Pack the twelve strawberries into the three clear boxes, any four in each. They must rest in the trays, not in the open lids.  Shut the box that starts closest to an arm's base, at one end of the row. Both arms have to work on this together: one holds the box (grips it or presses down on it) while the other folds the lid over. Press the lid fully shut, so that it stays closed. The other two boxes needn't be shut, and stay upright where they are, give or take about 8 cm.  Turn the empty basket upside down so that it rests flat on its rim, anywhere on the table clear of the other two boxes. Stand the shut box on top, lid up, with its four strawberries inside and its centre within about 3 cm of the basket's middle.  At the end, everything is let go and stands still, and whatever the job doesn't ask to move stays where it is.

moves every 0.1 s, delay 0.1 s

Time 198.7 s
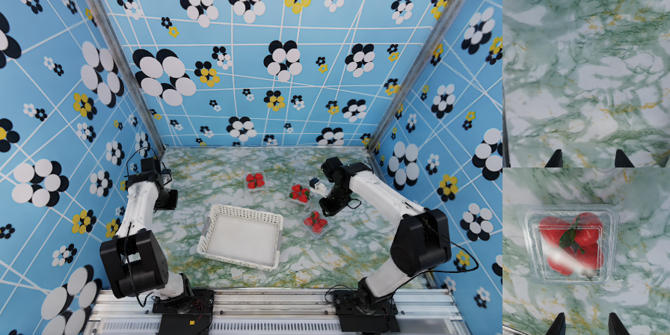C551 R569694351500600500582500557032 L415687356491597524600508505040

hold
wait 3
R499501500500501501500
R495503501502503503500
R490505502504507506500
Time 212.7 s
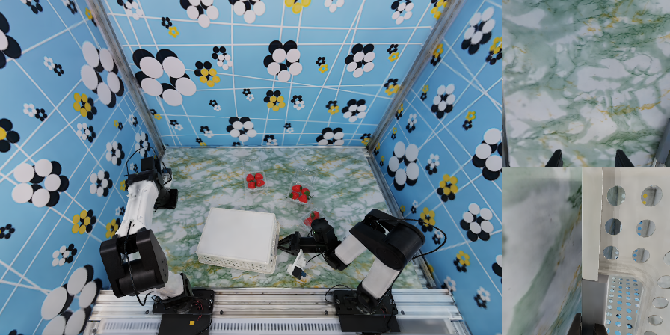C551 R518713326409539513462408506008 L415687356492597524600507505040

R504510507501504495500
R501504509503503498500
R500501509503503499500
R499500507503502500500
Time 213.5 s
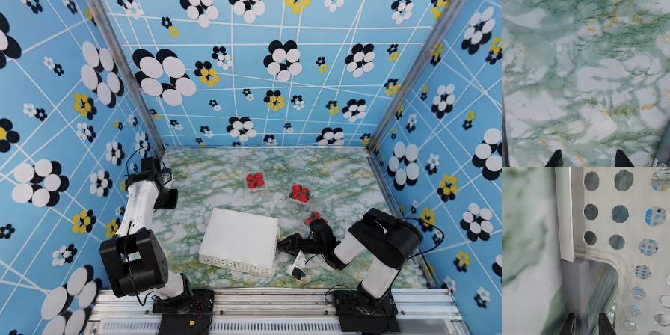C551 R521718328413547517454412508017 L415687356492597524600507505040

R523478492500499503500
R519467489498497506530
R516460485497496508530
R509451485496495510540
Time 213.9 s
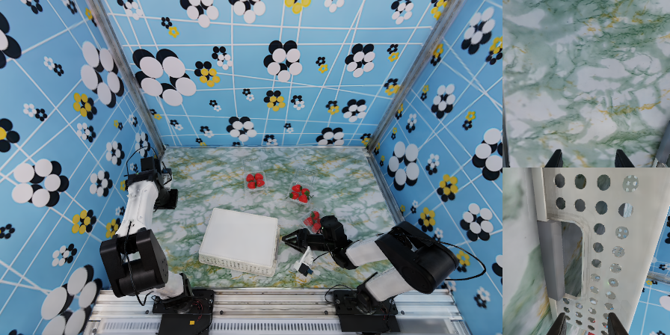C551 R526707330411541522459409504038 L415687356492597524600507505040

R506449484495495510540
R503470486492496506535
R501488489490497503516
R501504491489498500505
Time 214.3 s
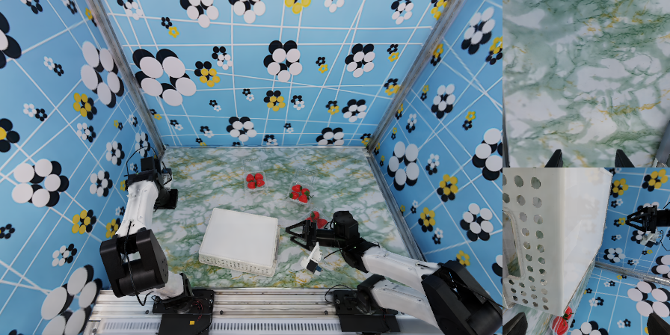C551 R528691328407530521469405498090 L415687356492597524600507505040

R501505493491498500500
R501501495494498501500
R501499496496499502500
R500498497497499502500
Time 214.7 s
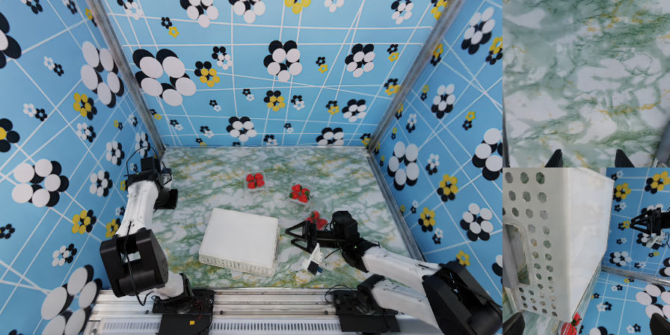C551 R528693327407532518468405503092 L415687356492597524600507505040

R500498498
hold
hold
hold
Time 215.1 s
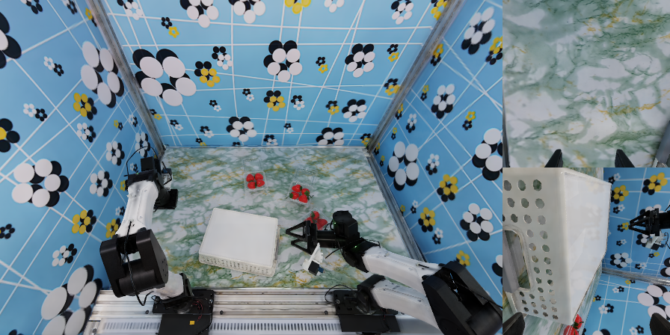C551 R528692326407532517469405506092 L415687356492597524600507505040

hold
R500500502500501499500
R501501505496503499500
R501502510491507498500
R503504516485511496500
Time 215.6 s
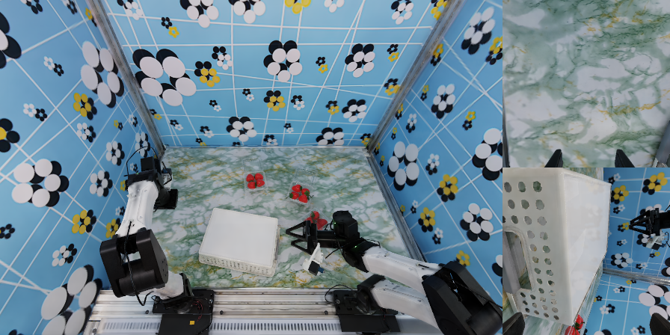C551 R528693326407532517469405508092 L415687356492597524600507505040

R504507522479516495500
R507511526473520493500
R510516528467524492500
R514518529463528491500
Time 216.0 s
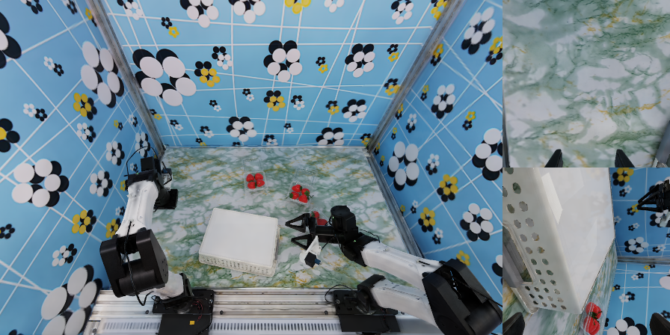C551 R529692332410538522469409529092 L415687356492597524600507505040

R518520529460532490500
R521522527457535490500
R525524525456538489500
R529524522455541489500
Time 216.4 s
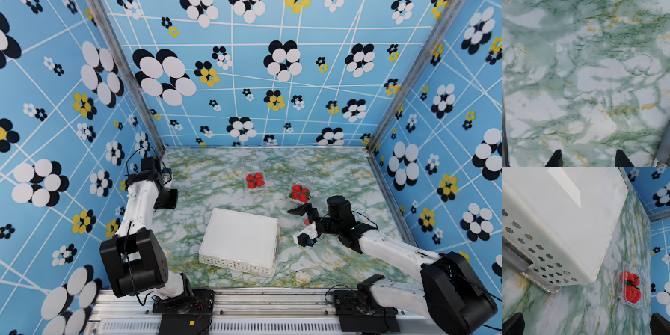C551 R532695342421553530478429567092 L415687356492597524600507505040

R533523518456543488500
R536522513457545488500
R539521509459545487500
R541519504461546487500
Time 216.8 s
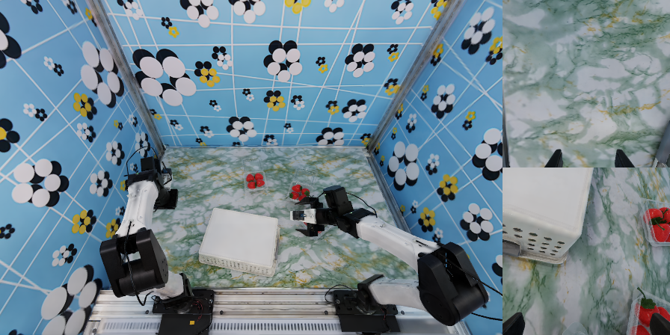C551 R540698349438571533506463593092 L415687356492597524600507505040

R542516500465545486500
R541513496468544486500
R540510494471541486500
R539508493475539486500
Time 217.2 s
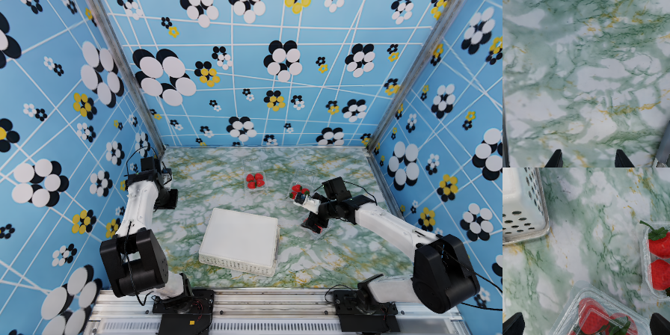C551 R549700352459587529544490589092 L415687356492597524600507505040

R537505491478535486500
R533503490482530486500
R529502490485525488500
R524502491488520489500
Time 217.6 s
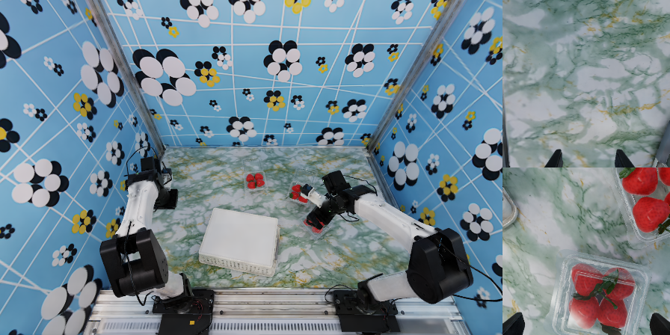C551 R558699352476595522570501571092 L415687356492597524600507505040

R519503492491514491500
R513503494494508493500
R509503496496504494500
R507503497497502495500
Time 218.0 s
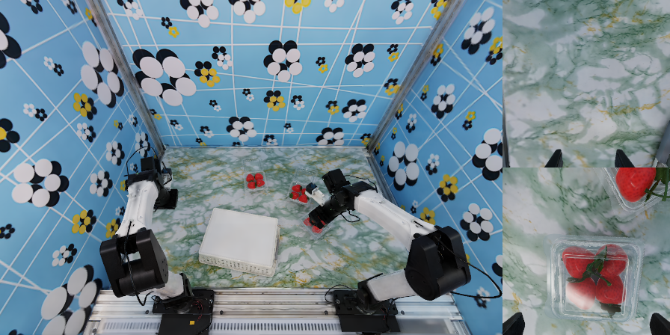C551 R562699350484597518580502561092 L415687356492597524600507505040

R506502499498501496500
R505502499498500496500
R504501500499500497500
R503501499
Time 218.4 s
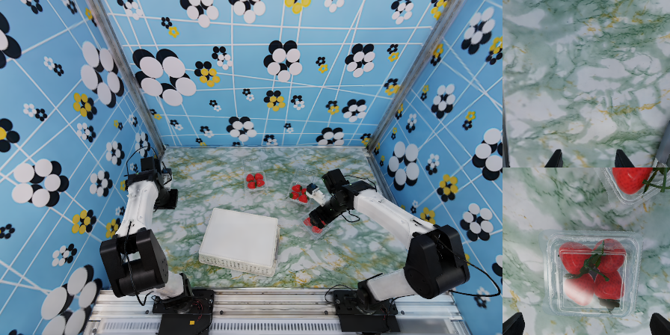C551 R563700350486598517581501559092 L415687356492597524600507505040

hold
hold
hold
hold
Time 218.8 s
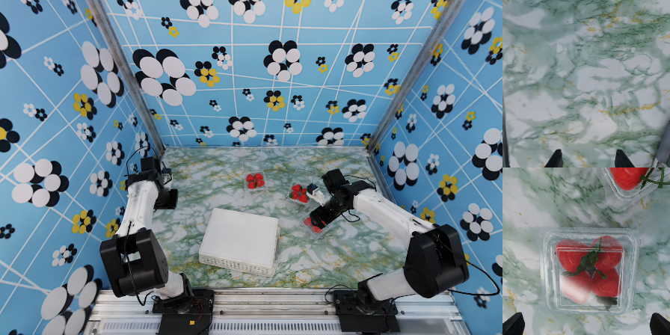C551 R563700349488598516581500559092 L415687356492597524600507505040

hold
R498507502
R497512504500501500500
R497516506
R498514504
R498513503
R498512503500502500500
